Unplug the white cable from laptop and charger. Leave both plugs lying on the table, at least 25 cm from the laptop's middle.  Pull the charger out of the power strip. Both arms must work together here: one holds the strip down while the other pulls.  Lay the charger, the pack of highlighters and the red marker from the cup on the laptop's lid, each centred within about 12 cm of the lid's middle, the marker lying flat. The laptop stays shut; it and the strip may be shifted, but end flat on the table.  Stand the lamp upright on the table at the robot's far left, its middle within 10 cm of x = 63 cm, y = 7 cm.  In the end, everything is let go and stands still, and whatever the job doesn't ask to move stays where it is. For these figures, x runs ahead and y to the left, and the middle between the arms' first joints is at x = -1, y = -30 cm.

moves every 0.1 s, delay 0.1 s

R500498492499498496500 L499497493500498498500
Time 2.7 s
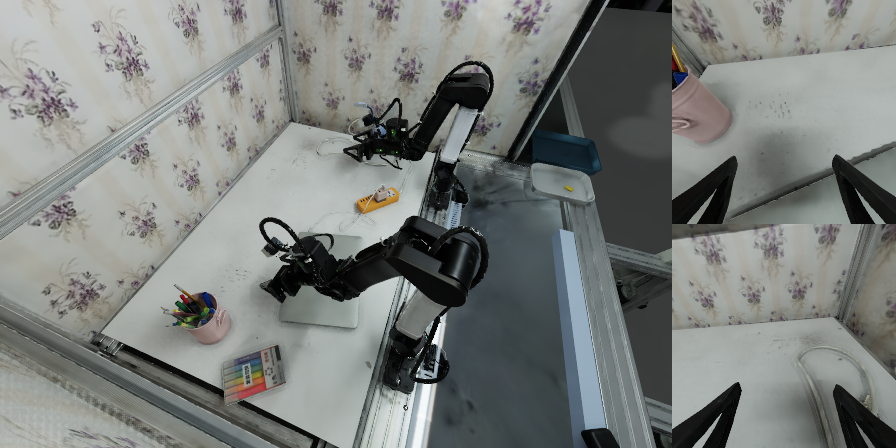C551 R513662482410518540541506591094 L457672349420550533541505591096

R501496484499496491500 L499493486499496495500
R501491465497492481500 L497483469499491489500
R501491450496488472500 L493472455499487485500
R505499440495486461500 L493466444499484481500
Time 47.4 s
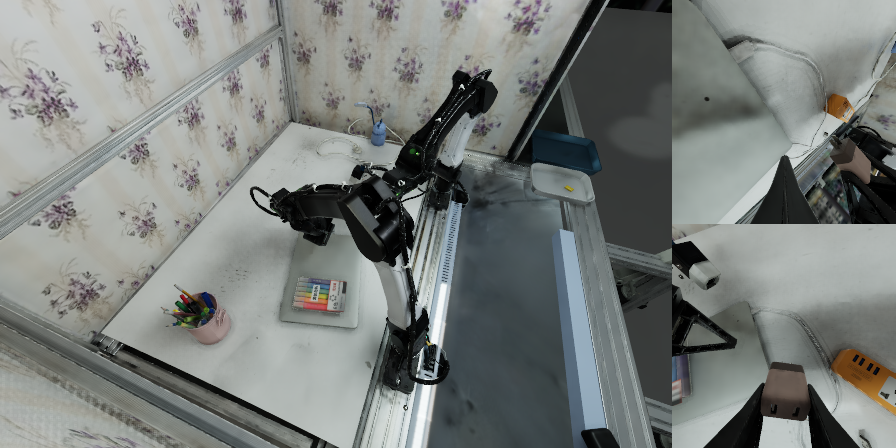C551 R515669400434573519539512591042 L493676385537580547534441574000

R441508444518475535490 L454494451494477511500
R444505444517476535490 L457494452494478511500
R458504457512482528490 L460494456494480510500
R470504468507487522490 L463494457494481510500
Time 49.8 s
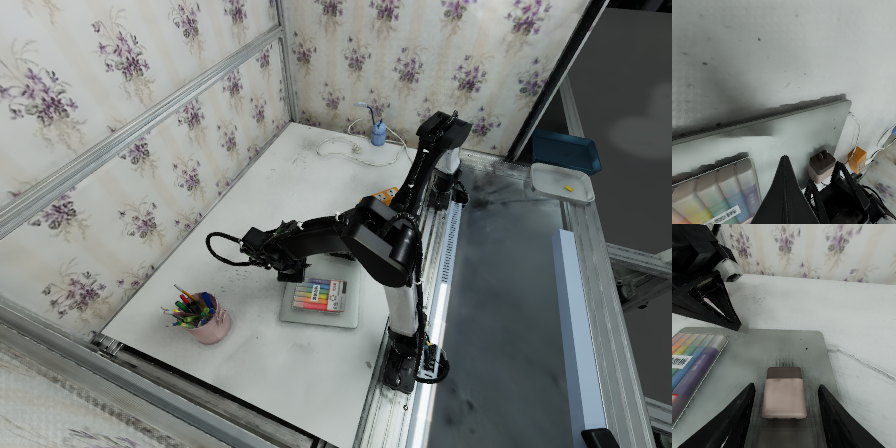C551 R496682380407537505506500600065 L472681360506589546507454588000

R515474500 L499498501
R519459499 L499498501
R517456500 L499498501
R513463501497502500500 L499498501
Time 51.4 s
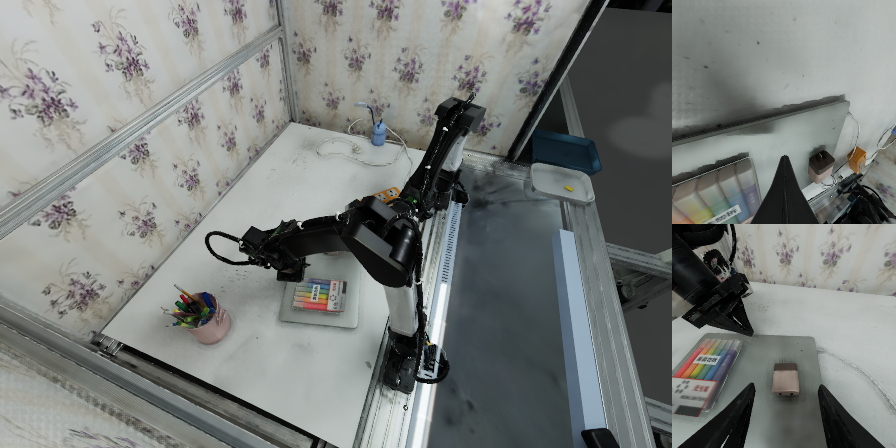C551 R503669379407537505505500600065 L472681360506589546507454588000

R497500502502496498464
R494501505504491496464
R488502510508481491480
R482503514512472487500
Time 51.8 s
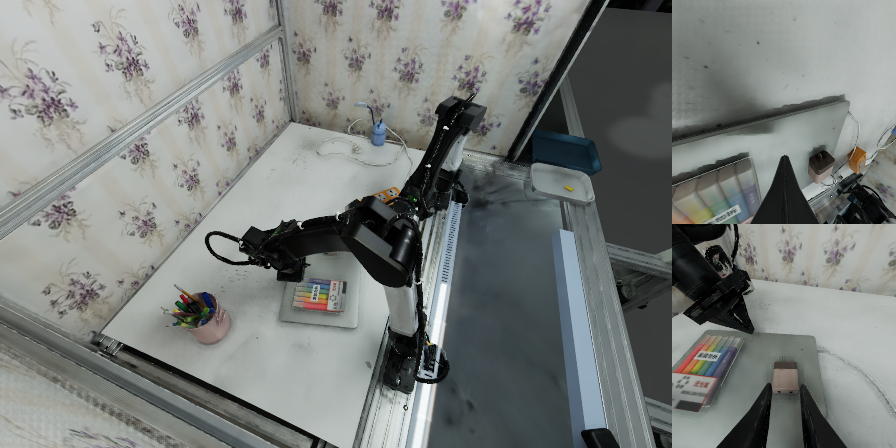C551 R503670381409541501500497600030 L472681360506589546507454588000

R477503515514464484500
R480506510516458482500
R484510506517454480500
R486510502517451479500
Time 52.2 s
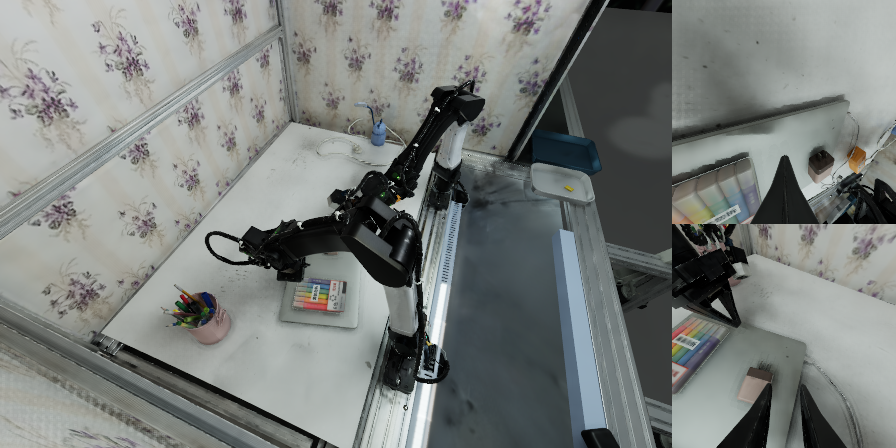C551 R493670391419557484472487595030 L472681360506589546507453588000

R487507501516450480500
R489509503515450479500
R493520505517450477500
R498528509517450474500
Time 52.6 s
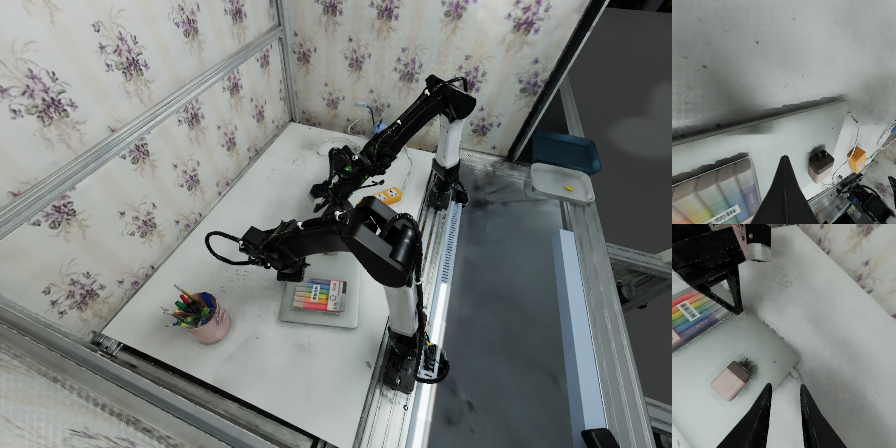C551 R483666396438571466437480575030 L472681360506589546507453588000

R503530512517451473500
R505527515516452473500
R510525515514455474500
R514524515513459474500
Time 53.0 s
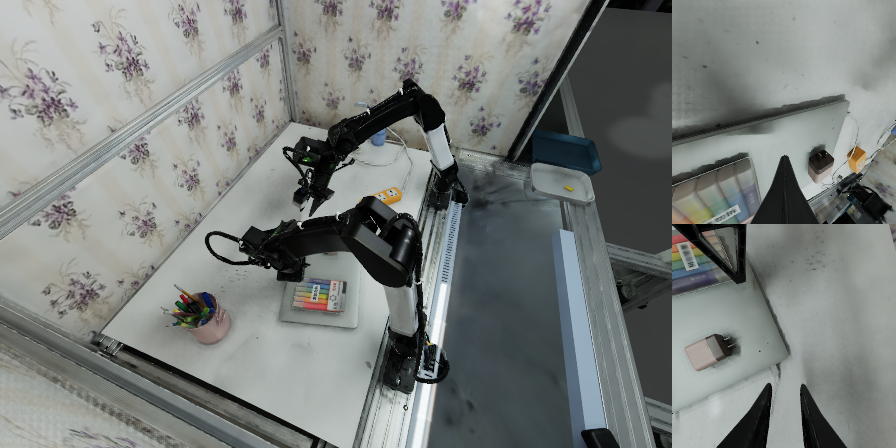C551 R473669400467587463410483540030 L472681360506589546507453588000

R521523512509467477500
R525522510506474479500
R528519507503483482500
R524516504500489486500
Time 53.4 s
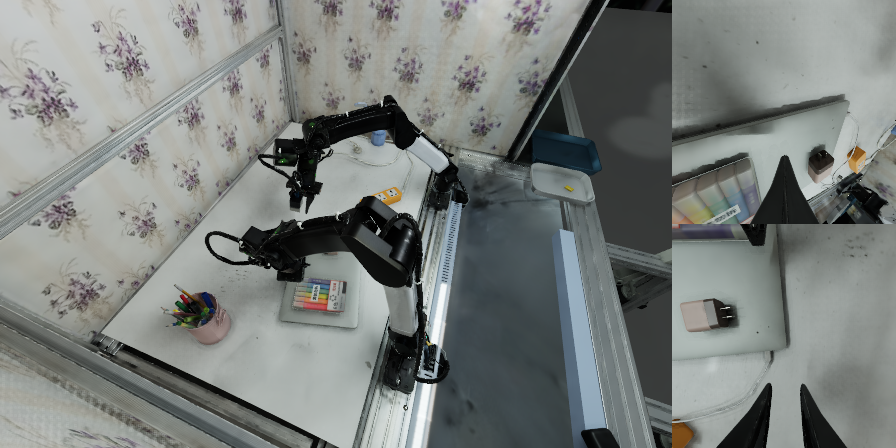C551 R473671403486593467402491515030 L472681360506589546507453588000

R519515502498493489500
R513514501497496491500
R509513500497497493500
R507513499497497494500
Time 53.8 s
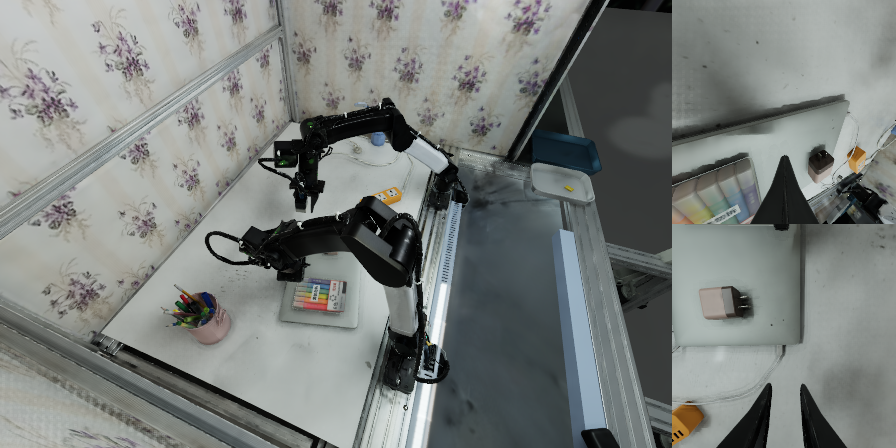C551 R477672404492594468401496511030 L472681360506589546507453588000

R505511499497498495500
R503508498497499496500
R501502498
R499498498
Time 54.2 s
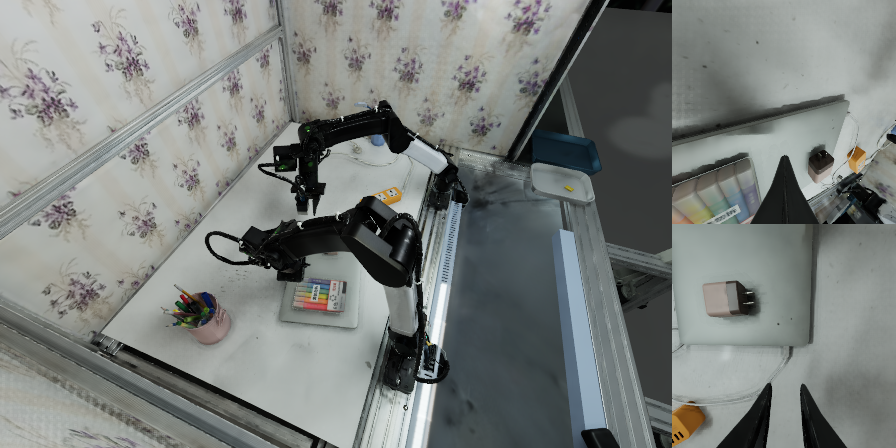C551 R478675404498594466400501510030 L472681360506588546507453588000

R499497499
hold
hold
hold
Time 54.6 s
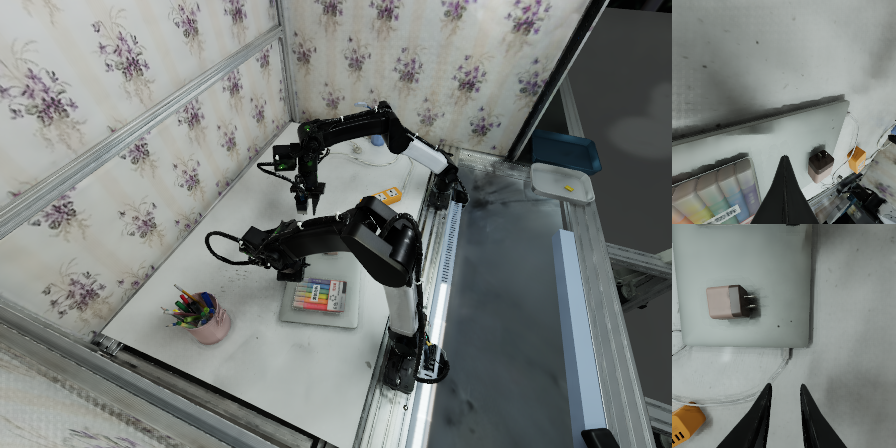C551 R478674403498594465400501510030 L472681360506588546507453588000

R501510497 L500506501
R501519494 L500513502
R501534491 L500519504500501500500
R498540488 L501524504
R494535488500502504500 L504524499497501499500
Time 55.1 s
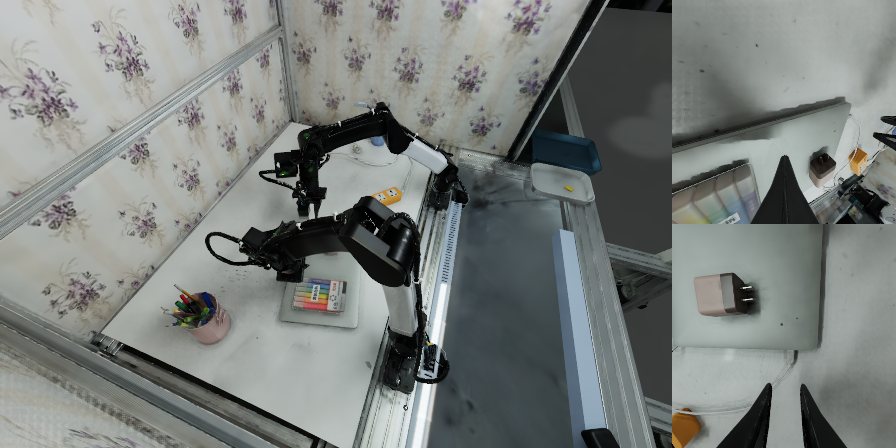C551 R480684404501594466401505510030 L472684361506588546508453588000

R492527487500502505500 L505520495496500498500
R492519488500502505500 L507519489493500498500
R493516491500501504500 L508520485491499497500
R496516493 L511523481489499496500
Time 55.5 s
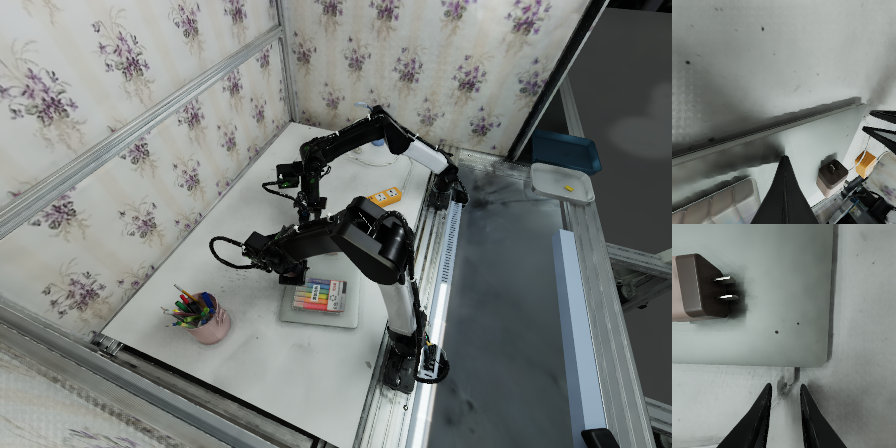C551 R479690401498594465401502510030 L473688360508590544507456589000

R497516494 L513524479487499495500
R499514495 L516527476486499494500
R501511495 L517529473484499493500
R501510495501501500470 L517529473484499493500
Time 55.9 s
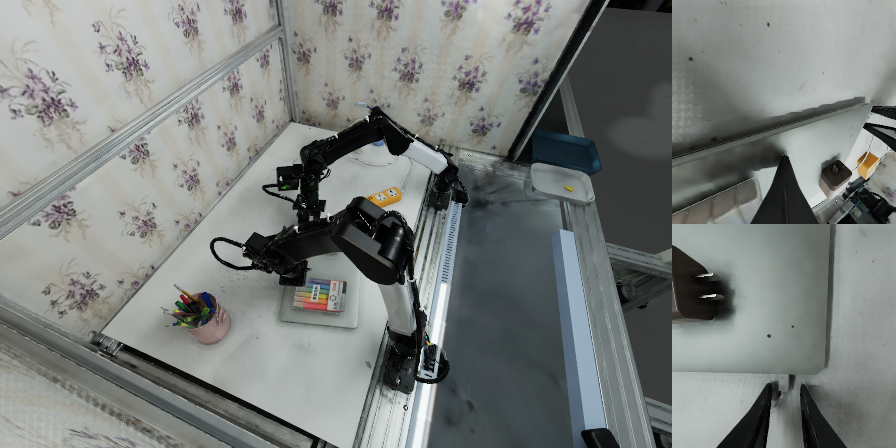C551 R477691401497593464401501510030 L473688360508590544507456589000

R502510495501501500470 L517529473485499493500
R502510496502501500488 L517529473485499493500
R502510497502501500492 L517529473485499493500
R502510497502501500492 L518529474485499493500
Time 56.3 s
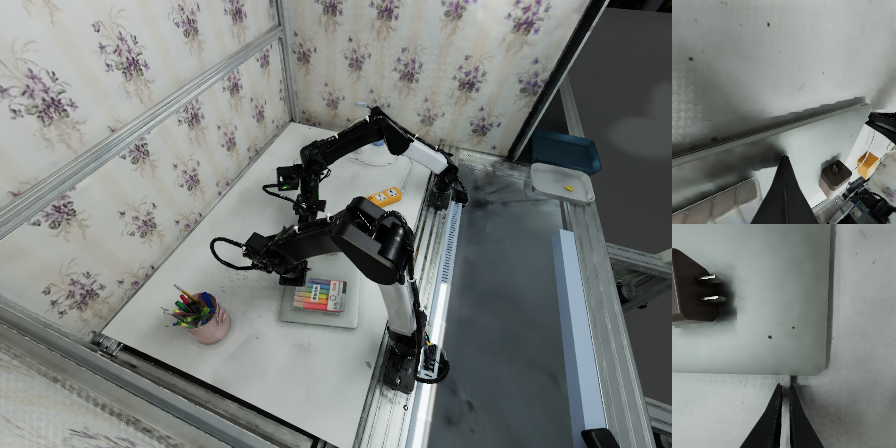C551 R478691401497593464401501511009 L473688360508590544507456589000

R502510497502501500492 L518529474485499493500
R503507502 L518529474485499493500
R503504507 L518529474485499493500
R504502514 L518529474485499493500
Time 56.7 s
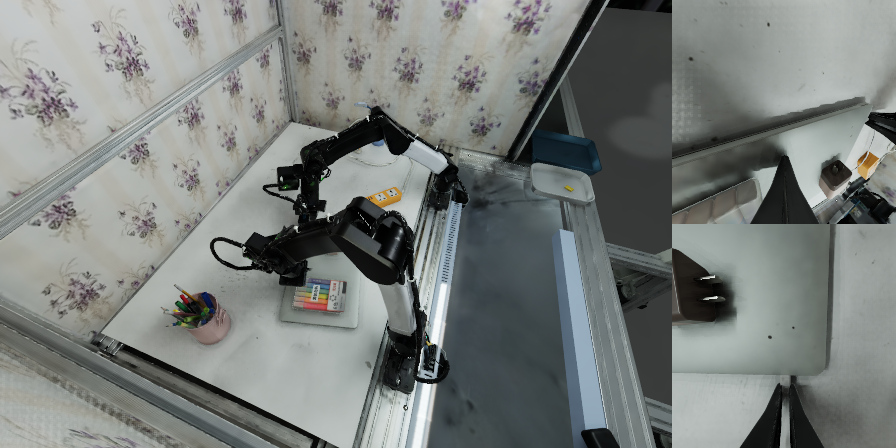C551 R478691401497593464401501511009 L473688360508590544507456589000

R504500521 L518529474485499493500
R505499525 L518529474485499493500
R506497532 L518529474485499493500
R507494536504500498492 L517529474485499493500
